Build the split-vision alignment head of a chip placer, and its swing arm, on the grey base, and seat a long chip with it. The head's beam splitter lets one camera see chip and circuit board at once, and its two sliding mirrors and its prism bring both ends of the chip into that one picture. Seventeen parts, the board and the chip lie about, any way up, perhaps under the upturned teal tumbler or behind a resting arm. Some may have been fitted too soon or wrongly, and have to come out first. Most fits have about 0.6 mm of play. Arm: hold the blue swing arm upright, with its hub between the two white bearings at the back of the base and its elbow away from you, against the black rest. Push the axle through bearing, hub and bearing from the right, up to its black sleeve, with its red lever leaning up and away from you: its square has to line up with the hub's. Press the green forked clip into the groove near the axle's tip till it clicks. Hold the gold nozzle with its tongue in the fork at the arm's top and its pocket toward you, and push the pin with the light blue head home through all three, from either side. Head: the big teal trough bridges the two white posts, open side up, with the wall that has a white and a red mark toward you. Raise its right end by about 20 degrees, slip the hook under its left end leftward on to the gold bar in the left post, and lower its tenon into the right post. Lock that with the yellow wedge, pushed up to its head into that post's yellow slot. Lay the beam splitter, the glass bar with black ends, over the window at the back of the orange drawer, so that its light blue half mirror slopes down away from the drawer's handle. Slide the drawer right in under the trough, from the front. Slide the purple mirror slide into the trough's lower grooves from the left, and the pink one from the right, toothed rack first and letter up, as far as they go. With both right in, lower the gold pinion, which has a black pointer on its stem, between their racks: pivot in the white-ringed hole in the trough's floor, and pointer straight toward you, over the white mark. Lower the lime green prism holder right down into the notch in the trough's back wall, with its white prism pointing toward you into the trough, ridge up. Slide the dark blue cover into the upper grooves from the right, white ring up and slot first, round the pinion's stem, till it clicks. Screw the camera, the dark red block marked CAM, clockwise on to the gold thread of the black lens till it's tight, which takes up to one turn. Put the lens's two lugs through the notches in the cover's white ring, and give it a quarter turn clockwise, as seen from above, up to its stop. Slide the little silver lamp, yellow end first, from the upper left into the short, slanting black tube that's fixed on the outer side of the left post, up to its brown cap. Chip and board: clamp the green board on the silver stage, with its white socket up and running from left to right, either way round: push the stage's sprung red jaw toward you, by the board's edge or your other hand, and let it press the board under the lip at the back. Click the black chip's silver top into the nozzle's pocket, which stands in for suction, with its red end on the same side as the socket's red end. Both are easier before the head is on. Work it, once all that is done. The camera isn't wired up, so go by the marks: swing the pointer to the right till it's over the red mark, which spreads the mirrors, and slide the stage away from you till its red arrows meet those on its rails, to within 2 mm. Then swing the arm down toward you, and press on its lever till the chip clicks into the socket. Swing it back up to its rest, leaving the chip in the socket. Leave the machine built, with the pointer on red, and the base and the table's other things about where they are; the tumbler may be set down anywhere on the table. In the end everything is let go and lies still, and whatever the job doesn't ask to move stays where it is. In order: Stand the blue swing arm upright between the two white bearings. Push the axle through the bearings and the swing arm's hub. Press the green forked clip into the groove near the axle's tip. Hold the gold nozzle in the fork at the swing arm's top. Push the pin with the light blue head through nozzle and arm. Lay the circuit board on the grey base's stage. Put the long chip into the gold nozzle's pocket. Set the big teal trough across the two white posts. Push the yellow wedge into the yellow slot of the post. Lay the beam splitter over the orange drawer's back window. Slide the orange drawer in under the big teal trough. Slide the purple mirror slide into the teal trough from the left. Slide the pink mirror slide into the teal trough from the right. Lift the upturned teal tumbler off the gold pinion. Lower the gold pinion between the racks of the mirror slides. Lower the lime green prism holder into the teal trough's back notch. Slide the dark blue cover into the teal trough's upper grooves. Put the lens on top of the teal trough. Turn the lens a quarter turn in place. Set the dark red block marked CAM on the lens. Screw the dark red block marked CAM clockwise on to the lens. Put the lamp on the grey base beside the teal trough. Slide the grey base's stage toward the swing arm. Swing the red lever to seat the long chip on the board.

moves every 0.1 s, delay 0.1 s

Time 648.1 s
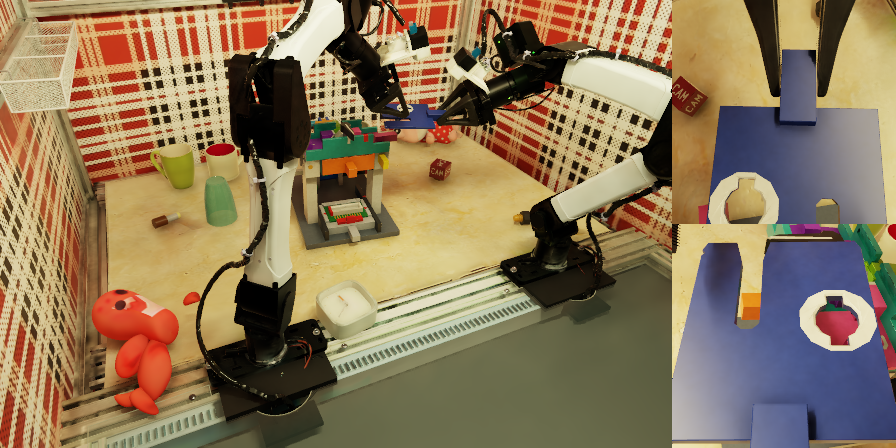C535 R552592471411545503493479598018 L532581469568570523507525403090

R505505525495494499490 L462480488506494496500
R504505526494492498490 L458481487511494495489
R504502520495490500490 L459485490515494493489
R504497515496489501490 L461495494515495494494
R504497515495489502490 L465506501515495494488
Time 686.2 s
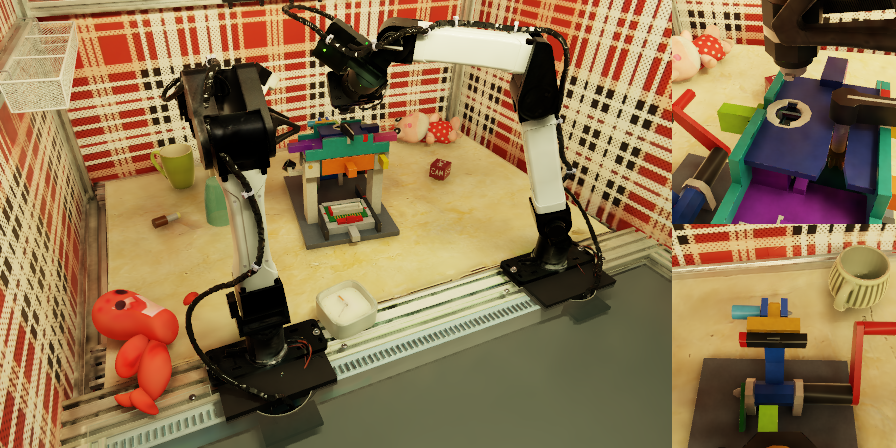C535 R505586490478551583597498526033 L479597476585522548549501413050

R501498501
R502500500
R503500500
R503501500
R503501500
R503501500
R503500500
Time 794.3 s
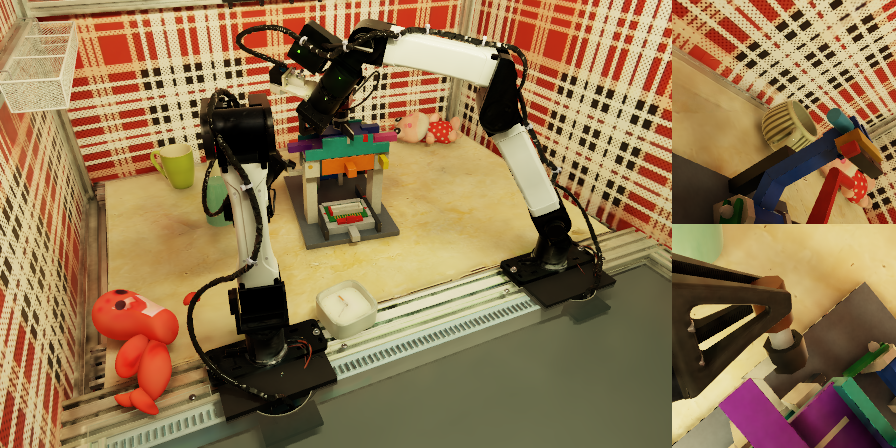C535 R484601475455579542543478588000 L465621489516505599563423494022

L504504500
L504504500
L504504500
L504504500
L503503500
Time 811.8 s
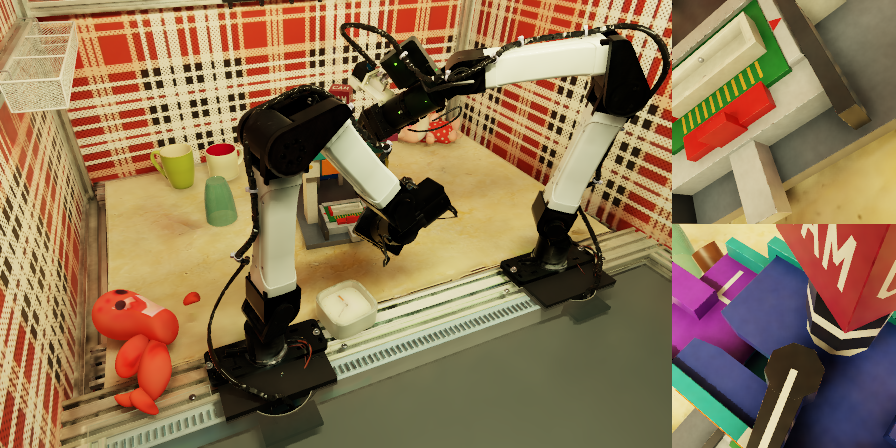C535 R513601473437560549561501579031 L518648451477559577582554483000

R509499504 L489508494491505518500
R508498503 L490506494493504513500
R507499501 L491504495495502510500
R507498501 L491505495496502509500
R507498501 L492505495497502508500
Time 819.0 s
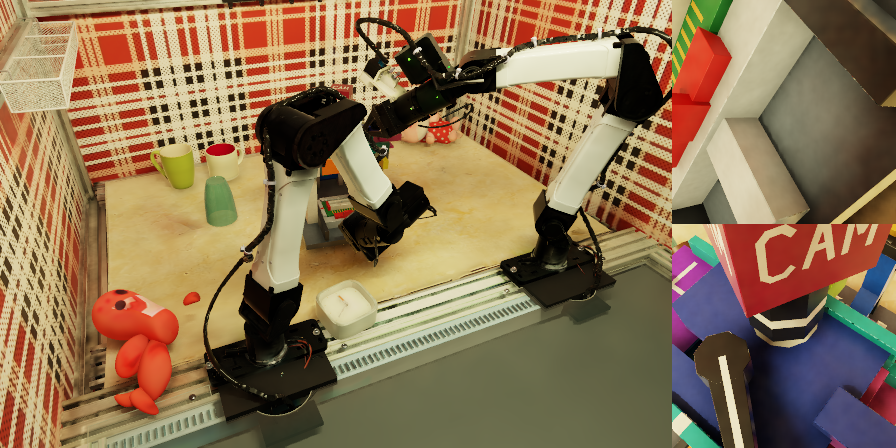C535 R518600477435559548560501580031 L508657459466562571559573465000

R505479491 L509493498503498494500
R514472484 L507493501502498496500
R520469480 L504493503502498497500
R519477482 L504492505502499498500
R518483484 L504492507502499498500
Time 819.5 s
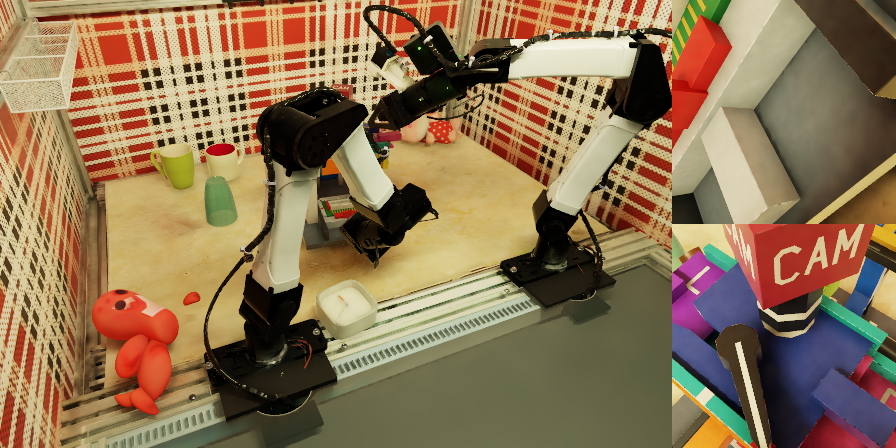C535 R523592473434557549560500580031 L509657458466562571563571468000

R516490486 L505492508
R515492485 L505492509
R512491487 L504493508
R507492492 L503494510
R502494494 L503493512
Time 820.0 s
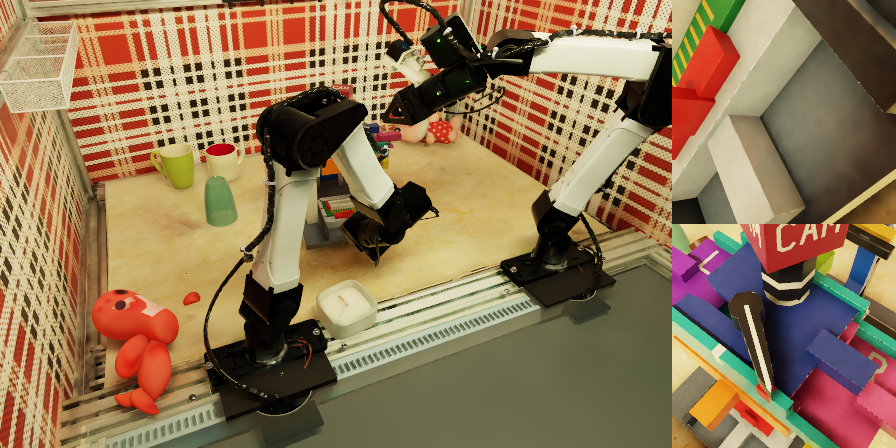C535 R528590469436558549560499580031 L509657458466562571564571469000

R500495496 L503493515
R499495496 L503494516
R498494496 L504494515502501497500
R498494496 L504493516502500497500
R498495496 L504494516502500497500
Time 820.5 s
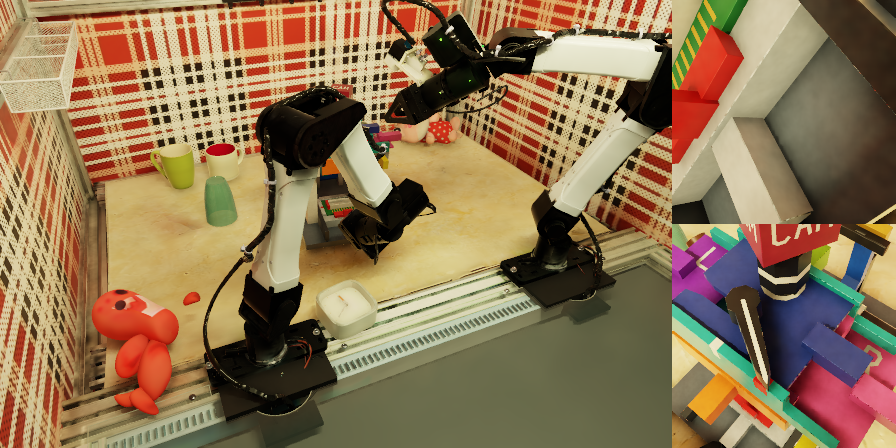C535 R529589469436559550561500579031 L508657460466562570562571468000

R498499497 L504494517502500497500
R499502499 L504493517503500497500
R499502500 L504493515503500496500
R499502500 L505493513503500496500
R499502500 L505494512503500496500
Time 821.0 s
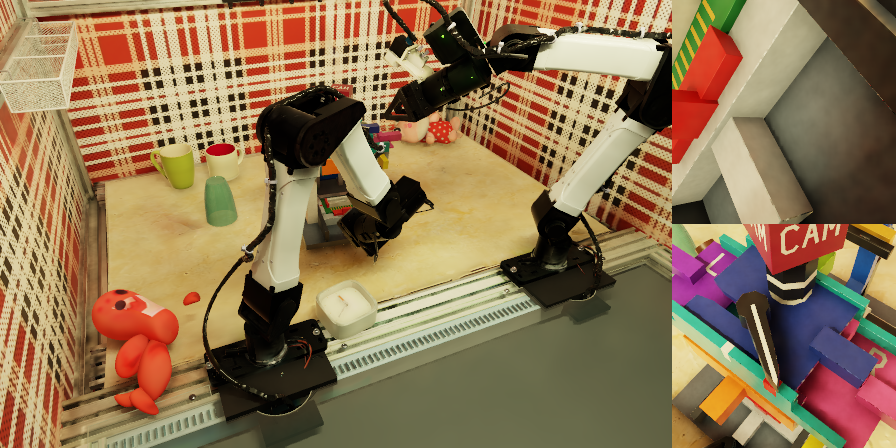C535 R529588468435558549561501579031 L508657462465562570562571467000

L506494511503500496500
L506494511503500496500
L506494510503500496500
L506494510503500496500
L506494508502500497500
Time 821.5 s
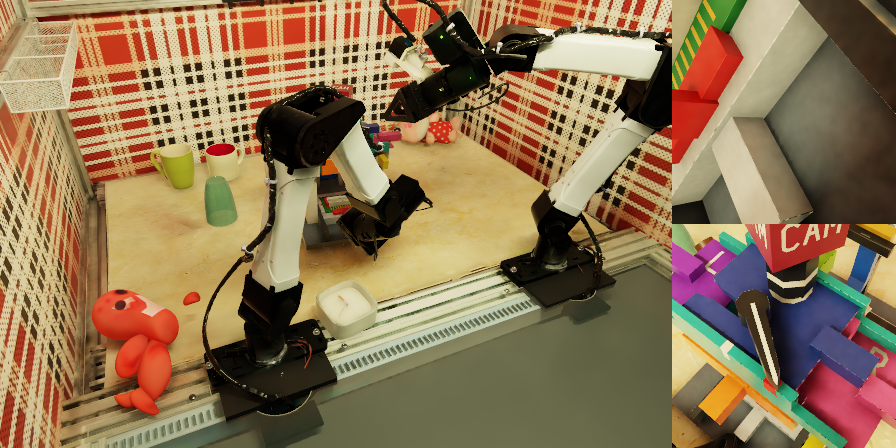C535 R528588468436559549561501579031 L508657463466562570562571468000

L506494507502500497500
L506495505502500498500
L503497502
hold
hold
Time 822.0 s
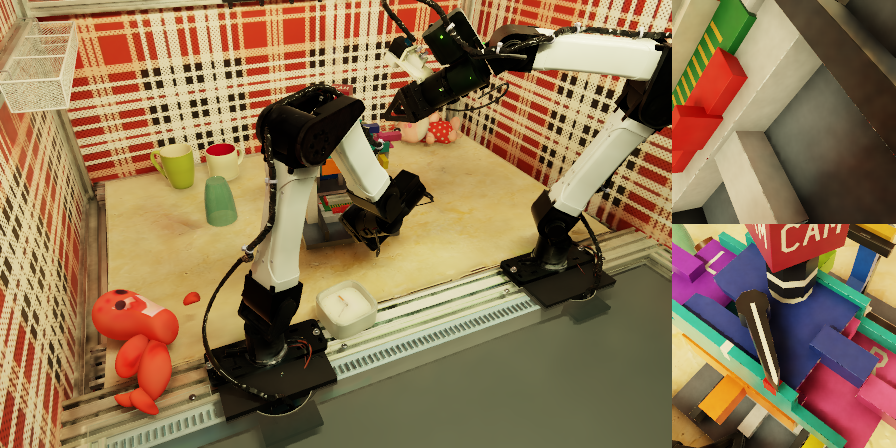C535 R528588468436559549561501579031 L509656465467562571564570469000

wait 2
R506500513501501500500 L499499500
R512499525 L499499501
R518499536
R521499538 L499499502
R518498530500495501500 L499499502
R516498527503491500505 L499499502
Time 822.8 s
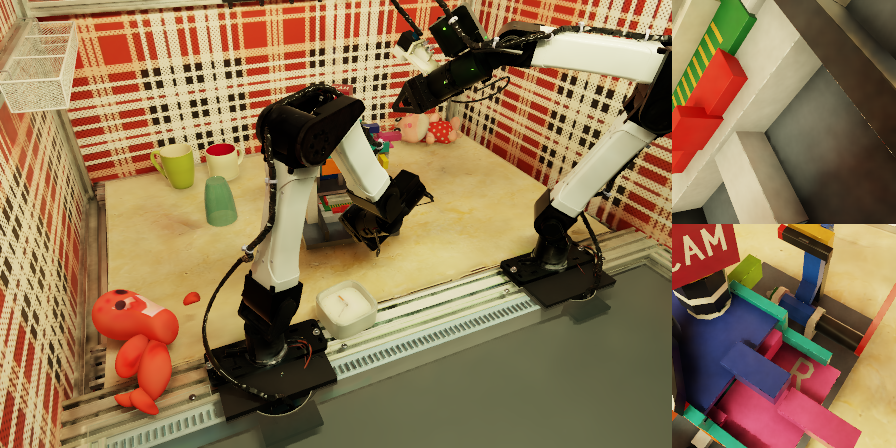C535 R536588483440559554567500574031 L509655465467562571564570469000

R514498527506489499505 L498500502
R512499522507489499500 L497501502
R512497523512486497500 L497501502
R512496525517484496500 L497501502
R509495520515486497500 L498501501
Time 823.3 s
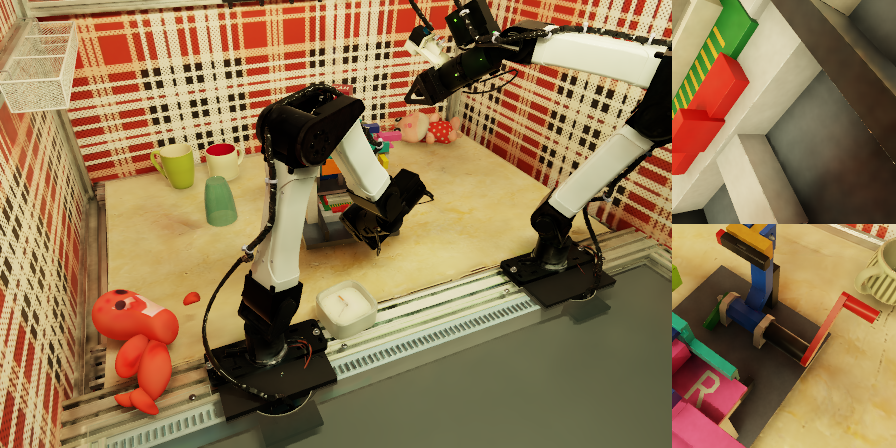C535 R544589496440558555562490578035 L510655466468562572565570469000

R509495522518485496500 L498501501
R509494524520483495500 L498501500
R507496520517485496500 L498501500
R506501524519485495506 L498501499
R501507526520483495506
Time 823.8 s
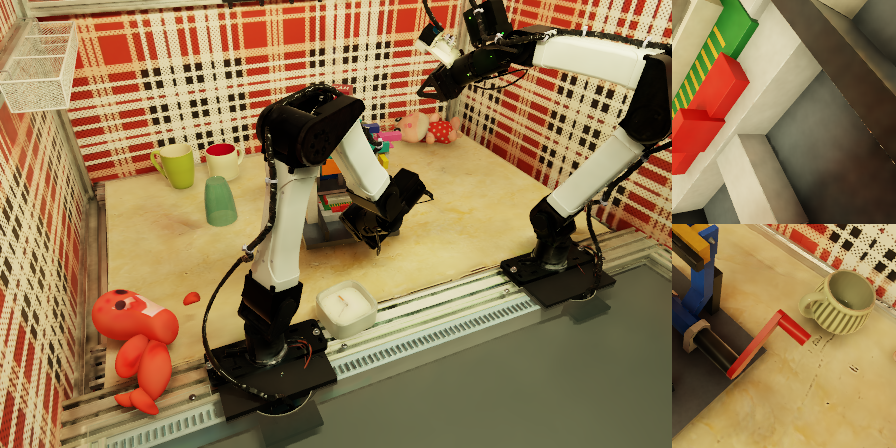C535 R550588507438552559553471580037 L509655466467562572564570469000

R500509521516486496500 L498501499
R497514524518486495500 L498501499
R493516523521485495500 L498501499
R493513519518486496500
R493518521519487496500
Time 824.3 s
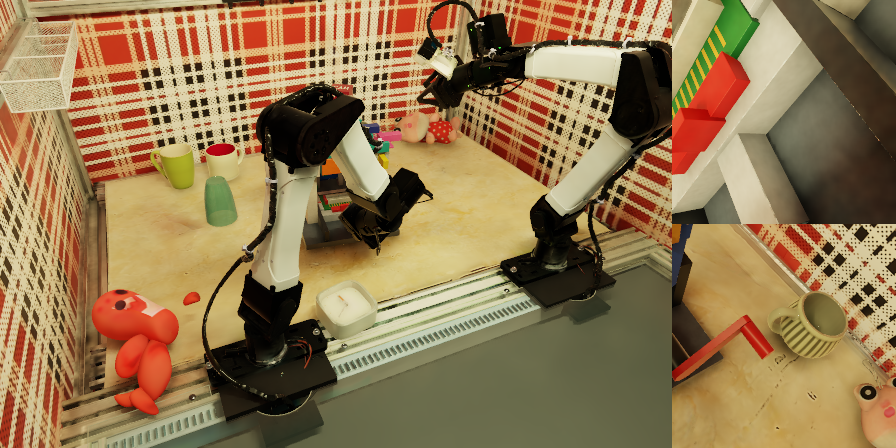C535 R552596516436547560541454579041 L509655466467562572565570469000

R490518521522486496500
R491514516519488497500
R491519518520488496506
R490517521523487496506
R492513517519488497500
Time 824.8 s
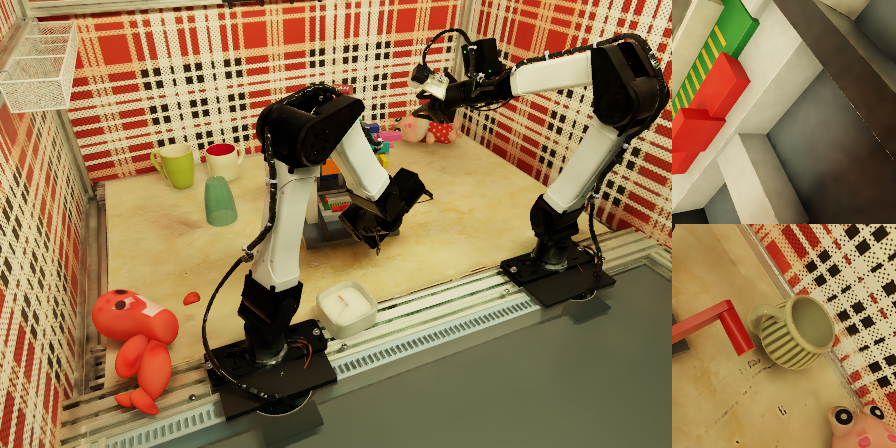C535 R550607525432540562526435571046 L509655466467562572565570469000

R492518518520488496500
R491517519523487496500
R493513515520488498500
R492520515520488496500
R489518516523487496500
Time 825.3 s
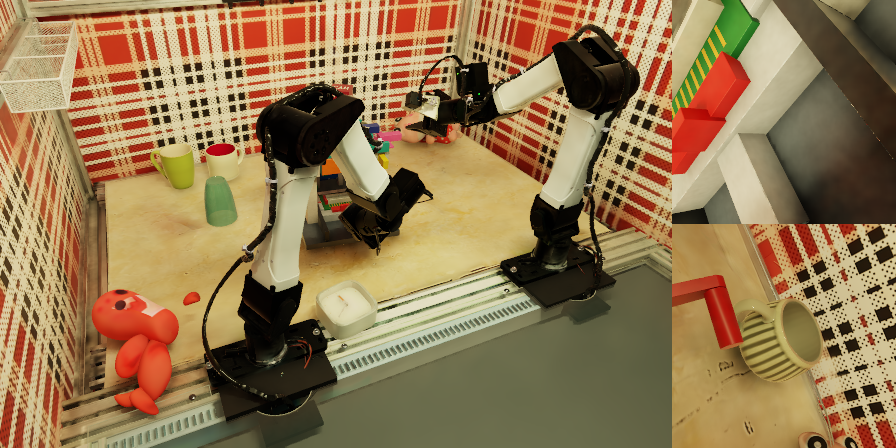C535 R548618533429535561514422561046 L509655466467562572565570469000

R489512513520489497500
R485518509520488496500
R481513506521488496500
R480513504519488497500
R480511501517490496500
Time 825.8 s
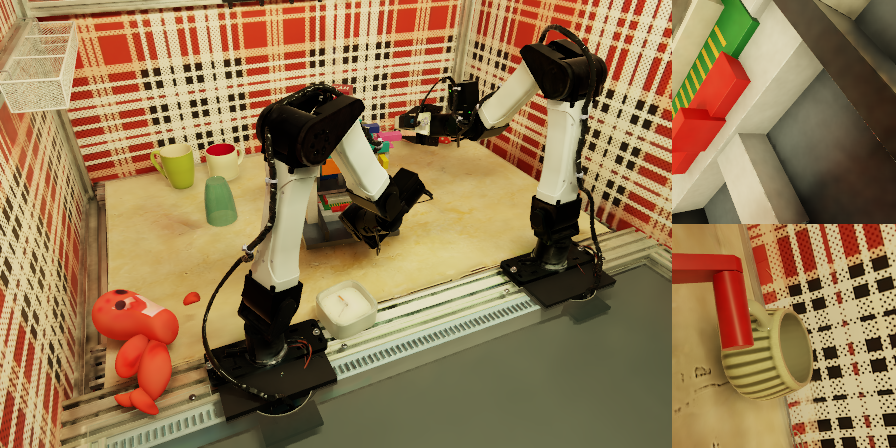C535 R544627539425529560503411546046 L509655466467562572565570469000

R479502498517490498500
R479497498516491499500
R482498500514492499500
R485498500511493499500
R487498499508495500500
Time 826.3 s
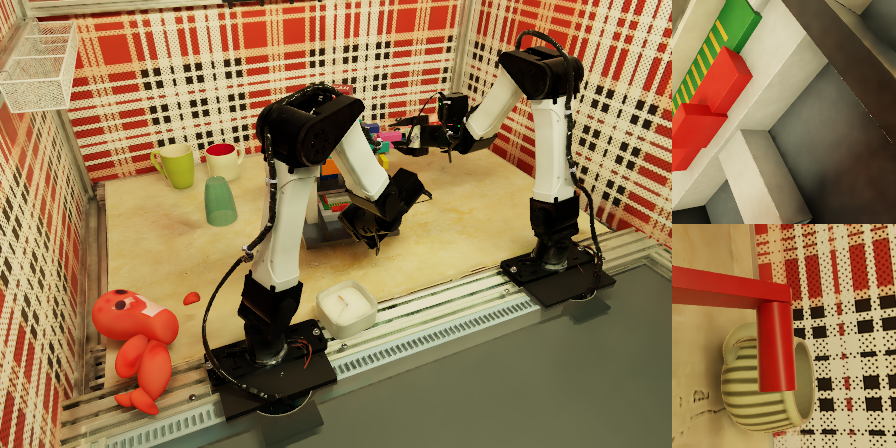C535 R537632539422524558495406533046 L509655466467562571564570469000

R488499498506496500500
R489501498504496500500
R490502500503497500500
R493502501503498500500
R495501500
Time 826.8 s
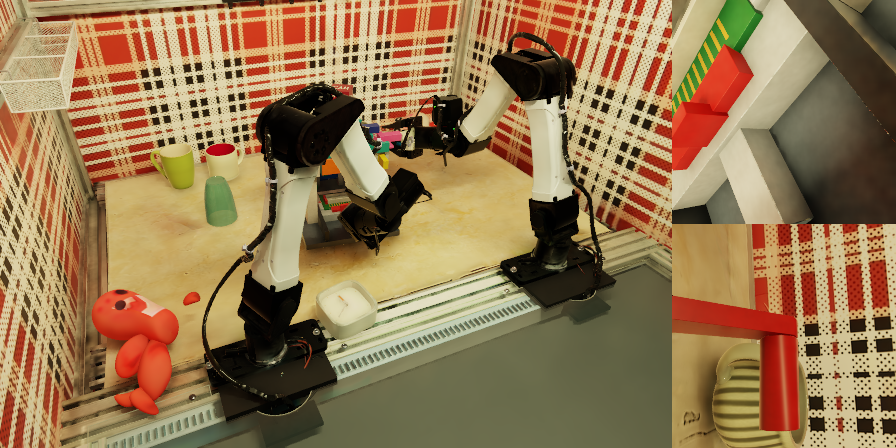C535 R533633539420522556493404528046 L509655466467562571564570470000

R497500499
R498500499
R498500499
R498500499
R498501499
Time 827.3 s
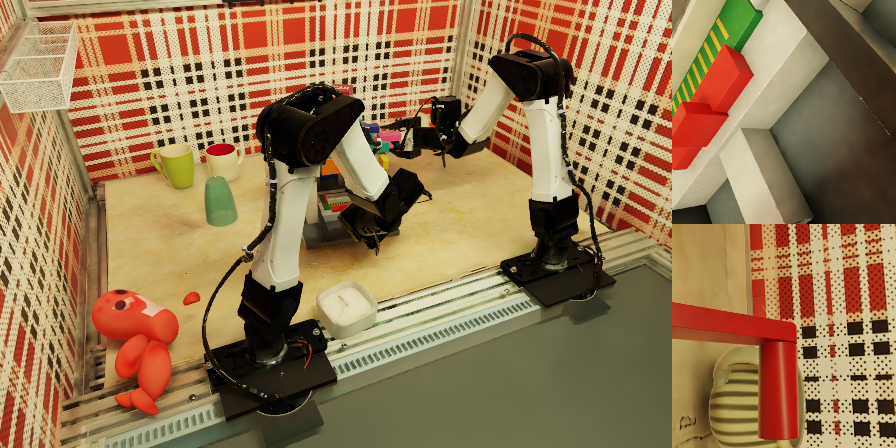C535 R533633539420521556493404527046 L509655466467562571564570470000

hold
hold
hold
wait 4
L504497498
L506495496500501499500
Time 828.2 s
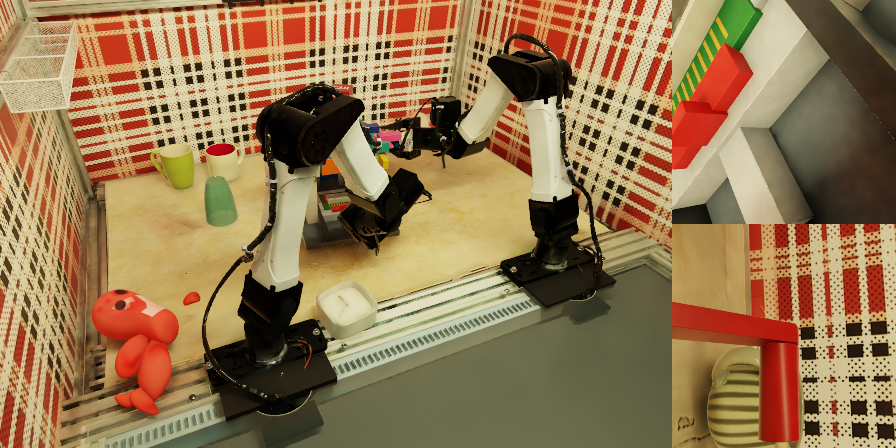C535 R533633539420521556493404526046 L508655466466562571564570469000

L504490499
L503484503
L501482510502499498500
L501482515503499497500
L502486518503500497500
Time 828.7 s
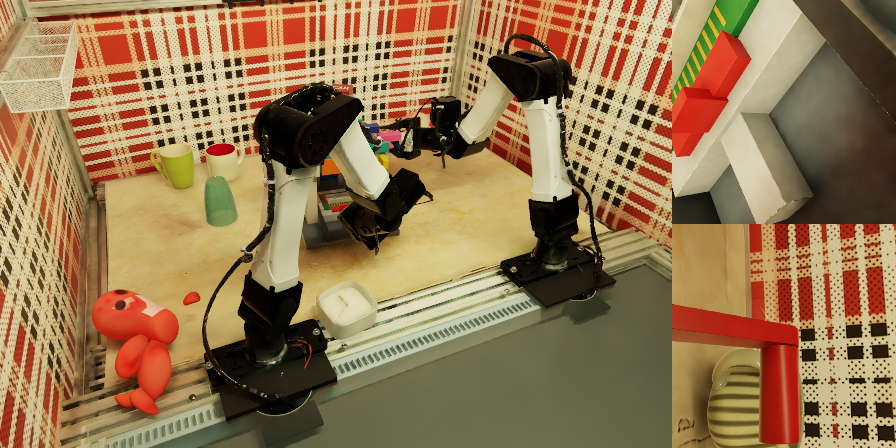C535 R532633539420521556493404526046 L508654465466562570563571468000

L500490518502500497500
L503493516502501497500
L507494514503501496500
L507497512502501496500
L507499510501501496500
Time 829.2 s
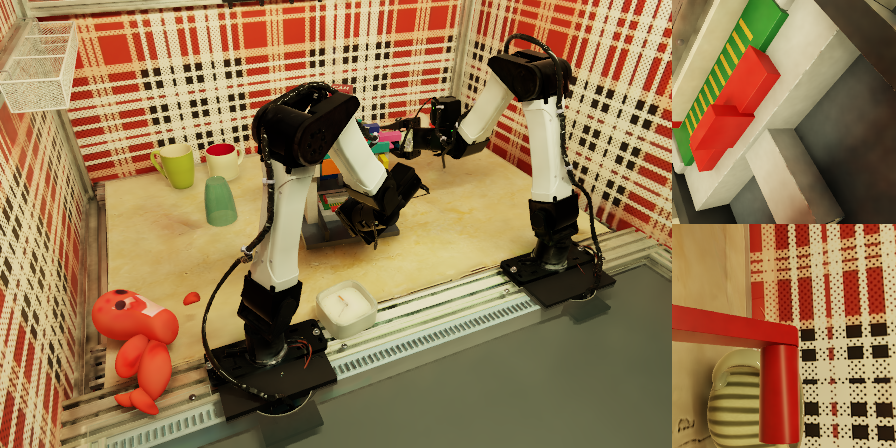C535 R532633539420521556493404526046 L507653467465562570562572468000

L506502508500501496500
L506505506499501496500
L506506505498501496500
L506506505498501496500
L506506506498501496500
L506506506498501496500
L506506506498501496500
L505506505499501496500
L505505503499501497500
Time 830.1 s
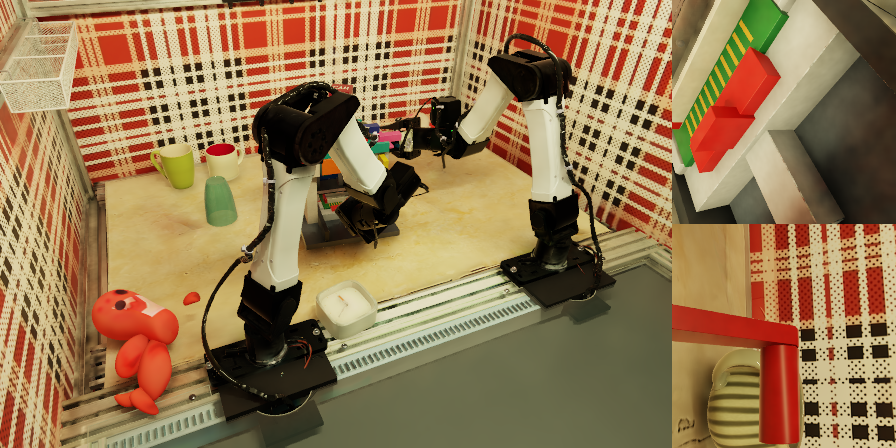C535 R532633539420521556493404526046 L507653468465562570562572468000

L506505501499502497500
L505505500498502498500
L504504499
L502504498
hold
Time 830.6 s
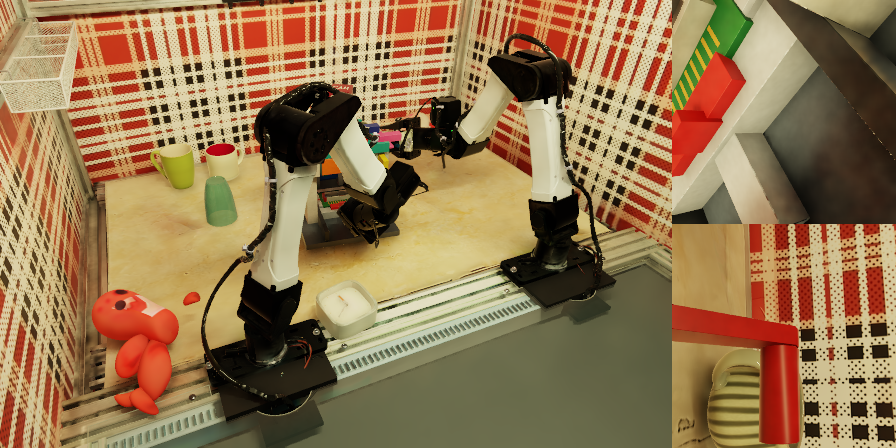C535 R532633539420521556493404526046 L509656469469565569564568465000

L497493500502499502500
L496492501503498502500
L496492501503498502500
L496490500501503506500
L497488500499508509500
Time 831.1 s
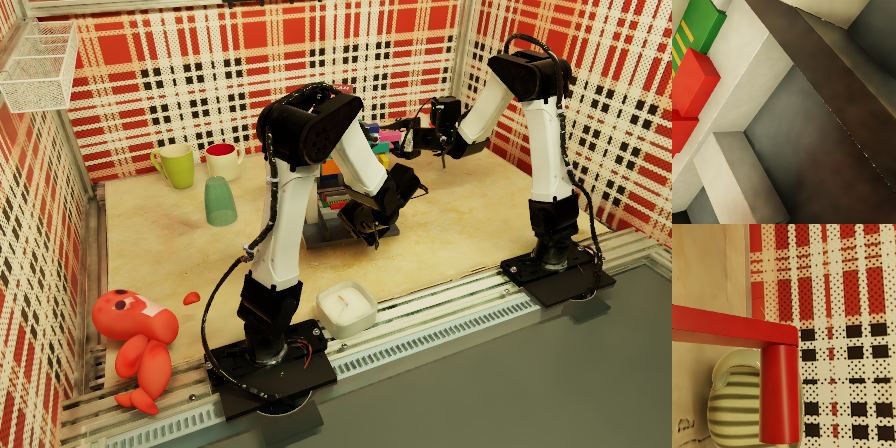C535 R532633539420521556493404526046 L509657469469566568564568463000

L498487499497512512500
L498486498496515513500
L497488496495516514500
L497491495495516515500
L498493496494517515500
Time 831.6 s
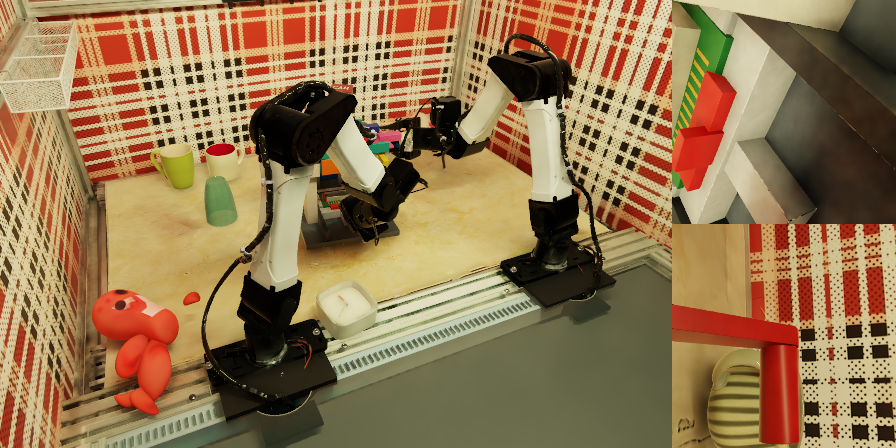C535 R532633539420521556493404526046 L509652469471564571545574451000

L499493496494517515500
L499494497496513510500
L500496497498508505500
L500498498499504501500
hold
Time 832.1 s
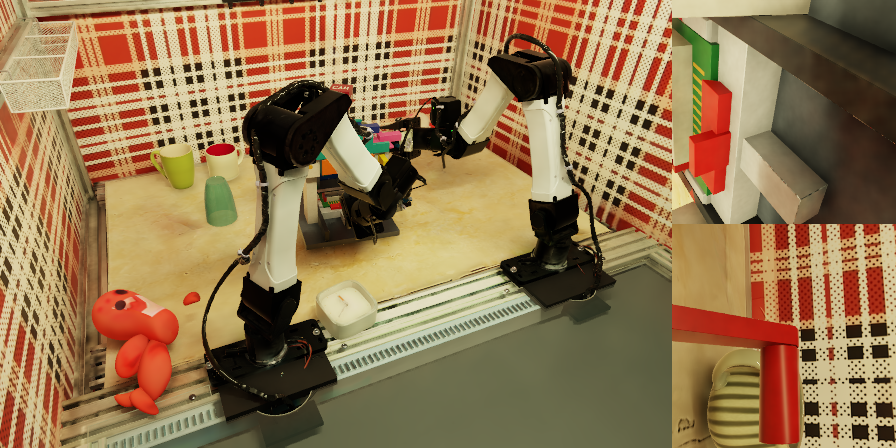C535 R532633539420521556493404526046 L508651468472564572528577443000

hold
hold
hold
hold
hold
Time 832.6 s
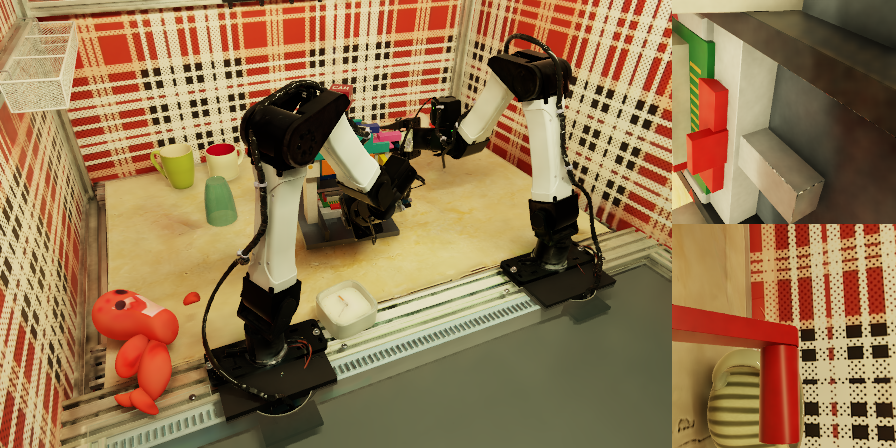C535 R532633539420521556493404526046 L508651468473564572528577442000

hold
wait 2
L498501504500500501500
L497501509
L496501513
L498501515
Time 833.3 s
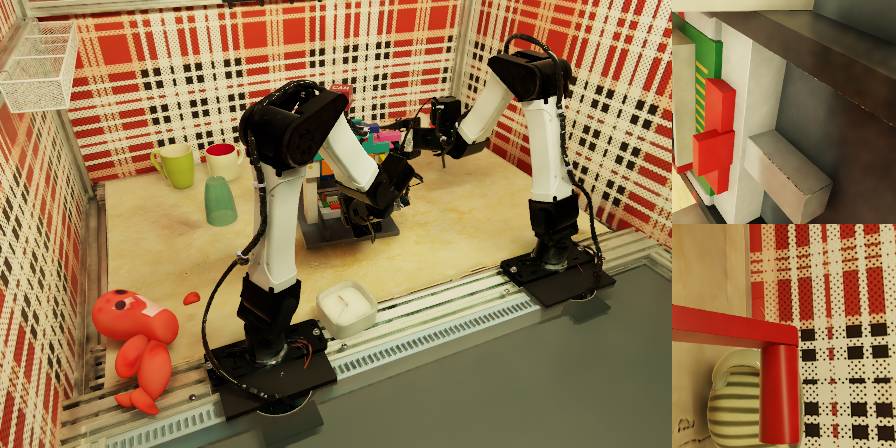C535 R532633539420521556493404526046 L507650469473564572529577442000

L501502514
L503503513
L505506510
L505507507
L505508506
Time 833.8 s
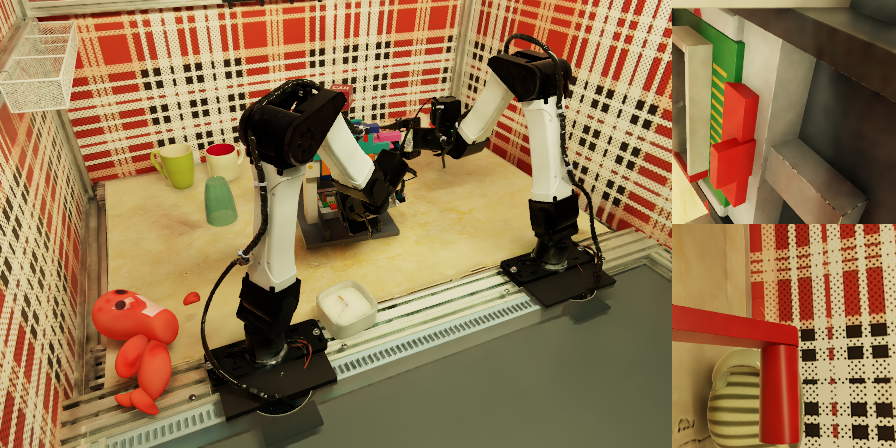C535 R532633539420521556493404526046 L506650472473564572528577443000

L504508505
L504510503498501501500
L503512501497502501500
L502514499496502502500
L501515498495502502500
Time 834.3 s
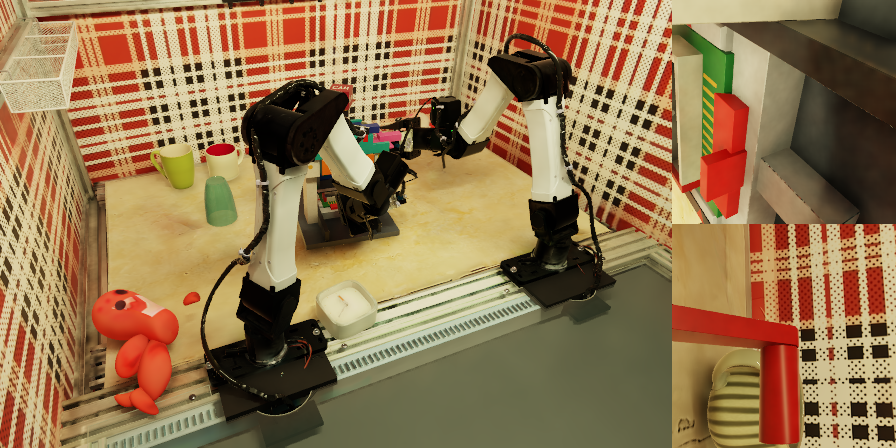C535 R532633539420521556493404526046 L507651472474564572528577442000

L500515497495501502500
L500514497496501502500
L499512498496500502500
L499512498496500502500
L499512498497500503500
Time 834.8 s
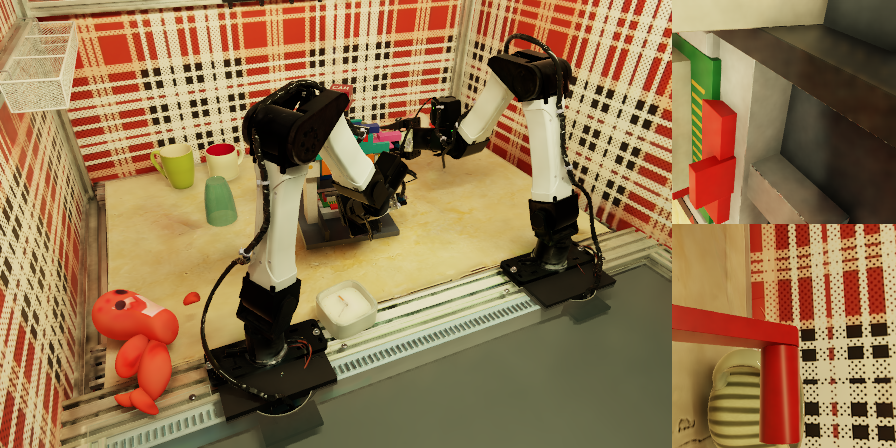C535 R532633539420521556493404526046 L507652472475565571528576441000

L499511498497500503500
L499509498497500502500
L500509497497501502500
L500508496496501501500
L500508496496501501500
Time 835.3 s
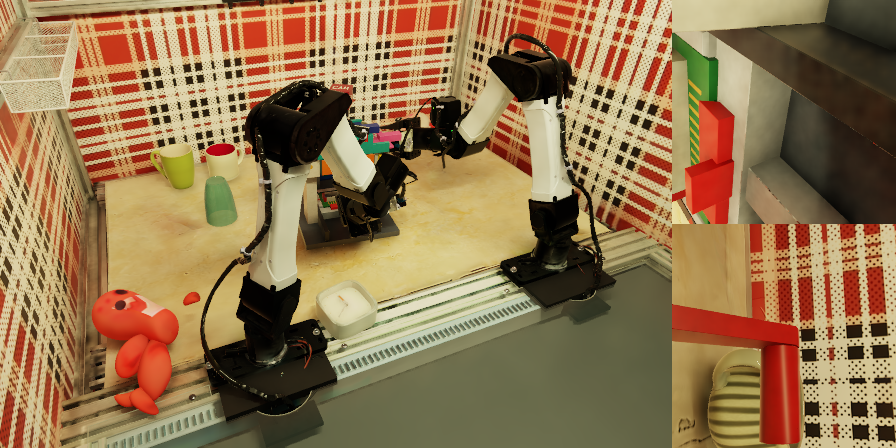C535 R532633539420521556493404526046 L506653473473564572527577442000

L500508496496501501500
L500508496496501501500
L500508495497501501500
L500507495497501500500
L500507495497501500500
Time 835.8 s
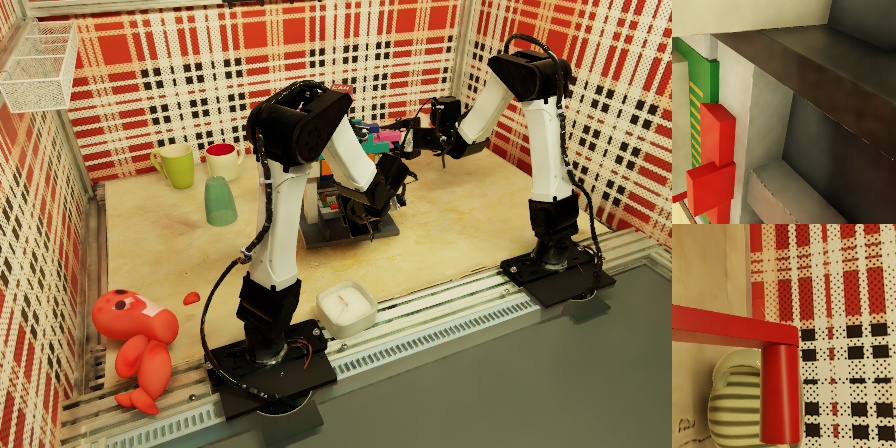C535 R532633539420521556493404526046 L506653473472564572527577442000

L500507495497501500500
L501509493497501500500
L503511491497502500500
L502511490497502500500
L501512489497501500500
L502512487496501500500
L502511487496501500500
L503511486496501500500
L503511485495502500500
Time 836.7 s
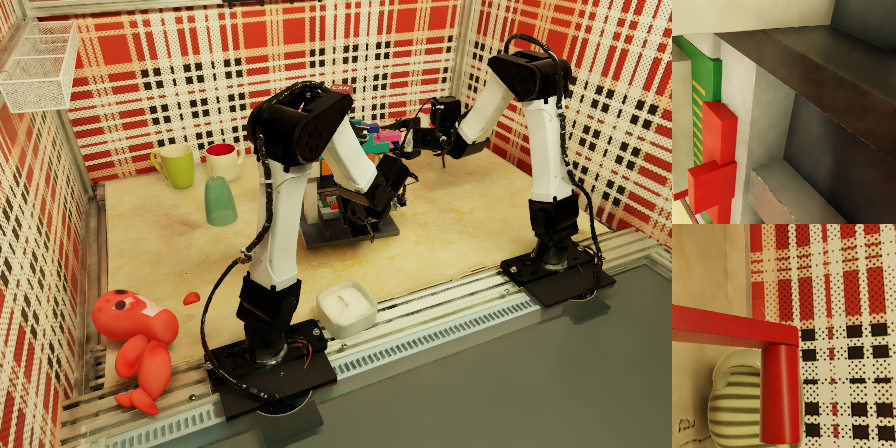C535 R532633539420521556493404526046 L507653473472563572527578443000

L503511485495502500500
L502511485495502500500
L502511485495502500500
L502511486495502500500
L501511486494502500500
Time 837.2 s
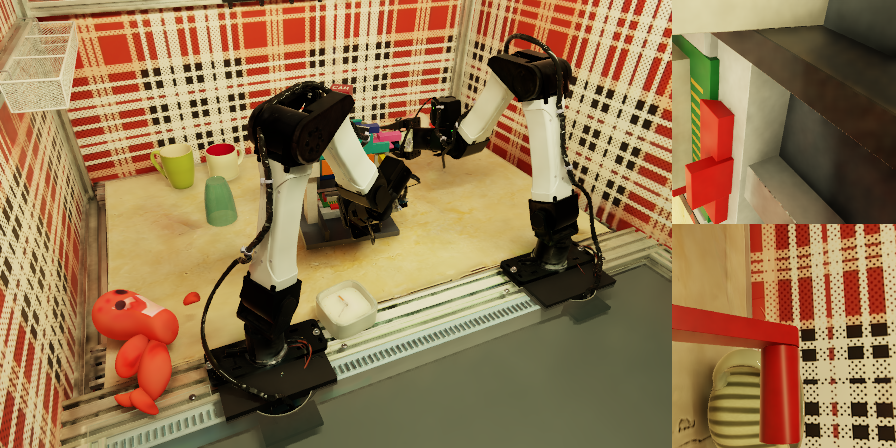C535 R532633539420521556493404526046 L507653472471562573527578444000

L501511486494502500500
L501511486494502500500
L501511486494502500500
L501511486494502500500
L501511486494502500500
L501511486494502500500
L501511486494502500500
L501511486494503500500
L501511486494503500500
L501511486494503500500
L502508486496501497500
L502505486498499495500
L503503486502495489500
L503502486505492485500
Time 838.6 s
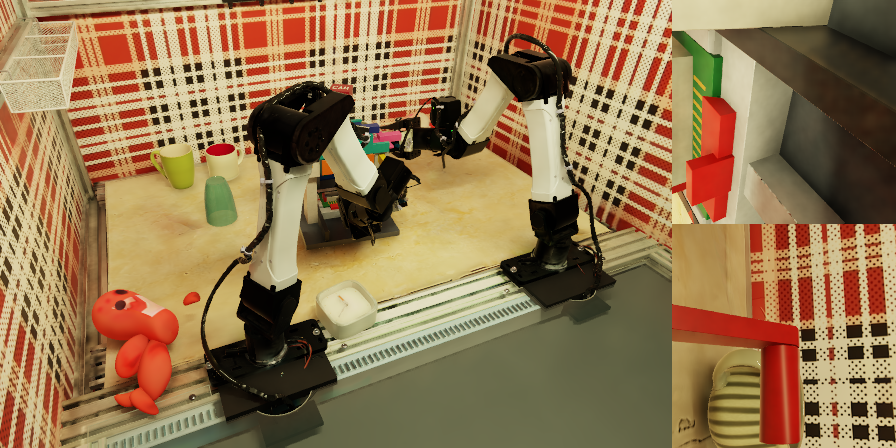C535 R532633539420521556493404526046 L507653472472562574532578446000

L503500487508490482500
L503499489509488480500
L504498490511488479500
L504487498516484478500
L505480504520483476500
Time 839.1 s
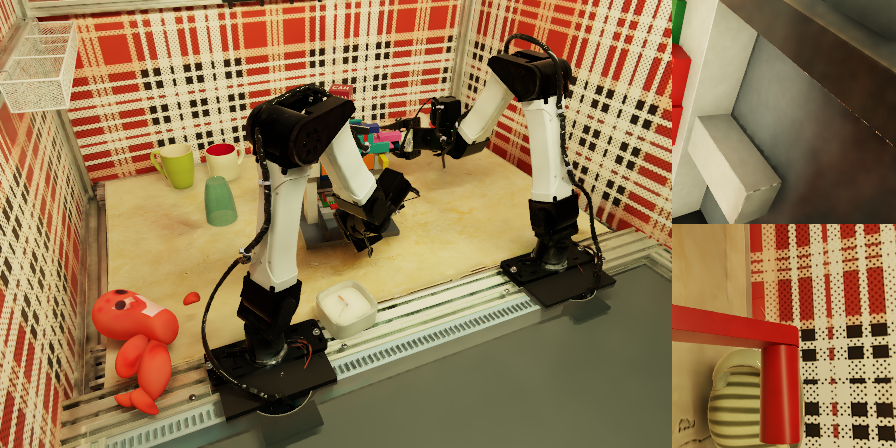C535 R532633539420521556493404526046 L507657466474563573549573453000

L505480503521483476500
L506481502522483476514
L506481502522483476510
L506483502522482476517
L506487501520483475508
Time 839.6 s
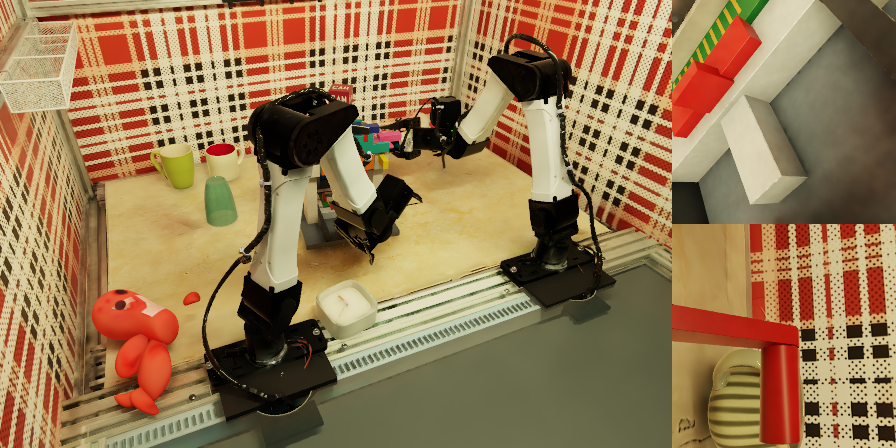C535 R532633539420521556493404526046 L507656465474556579572566477012

L505489503520483475515
L503492504520484475511
L502494505517486479507
L501497506514489482500
L500497505509492488500
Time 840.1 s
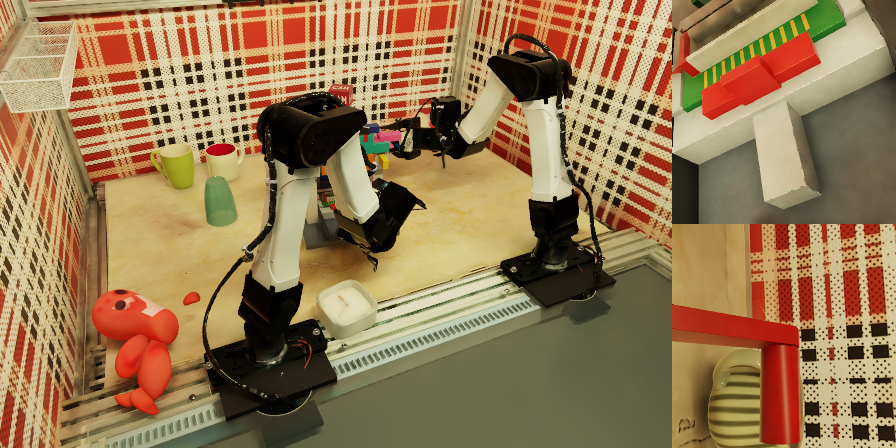C535 R532633539420521556493404526046 L508655466471547584588548504028

L500497503506495492500
L500496501504498496500
L500496500503499498500
L500496500
L500496500
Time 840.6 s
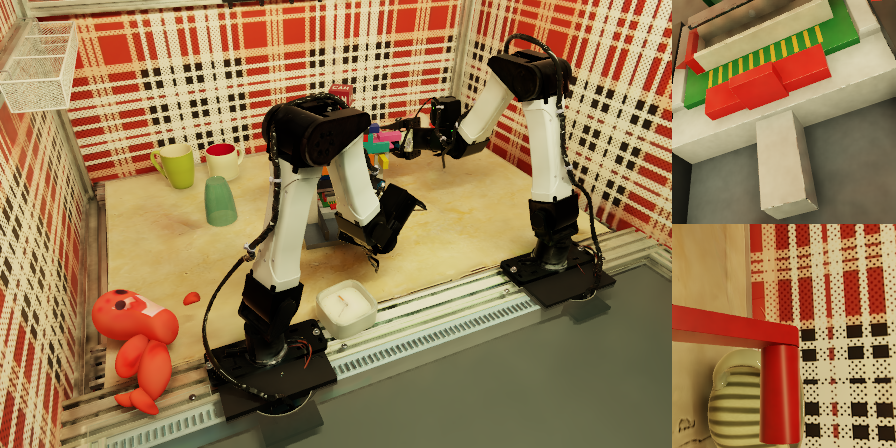C535 R532633539420521556493404526046 L508655467471545585591541510028

L499496500
L499496500
L499496501
L500497501
L500497501
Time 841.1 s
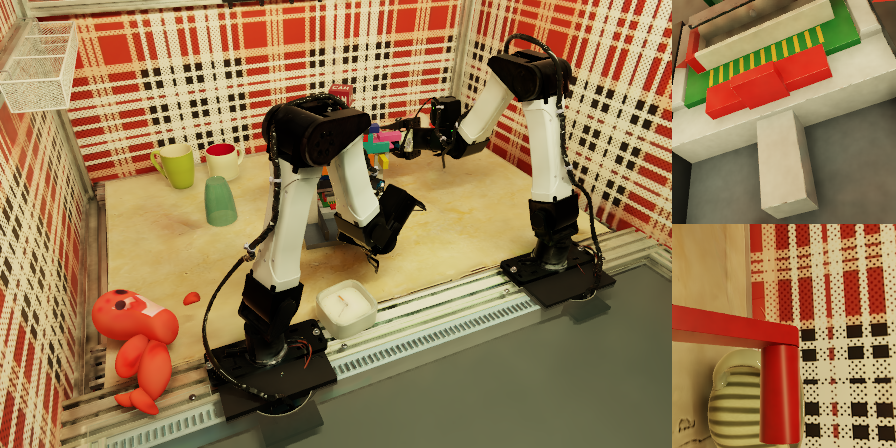C535 R532633539420521556493404526046 L508655467471544585591540510028

L500497501
L500497501
L501497504
L502497508
L501497511
L501497514
L501497513
L501497514
L501497513
L501497513
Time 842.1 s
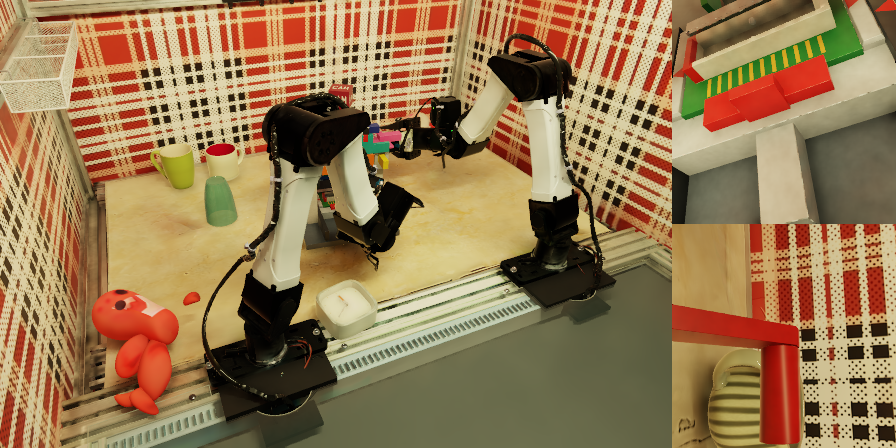C535 R532633539420521556493404526046 L508655469472545585591540510028

L501497513
L501498513
L501498512
L500498511
L500498509
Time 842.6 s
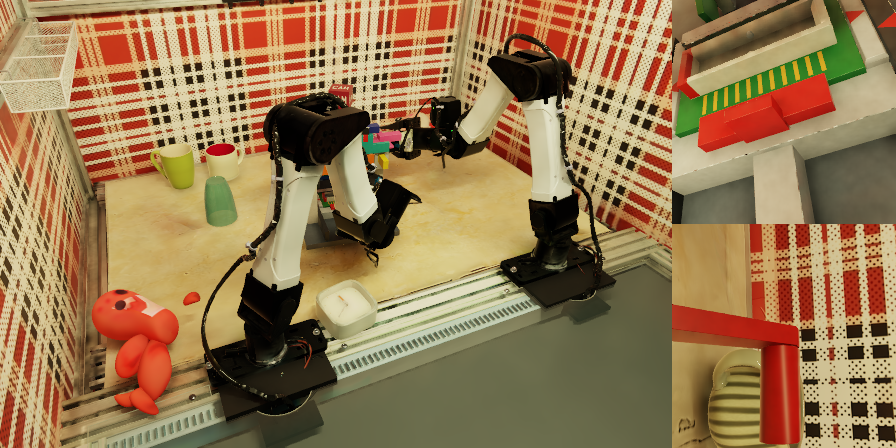C535 R532633539420521556493404526046 L508655471472545585591539510028

L501498508
L501498507
L501498507
L500498506
L500498503
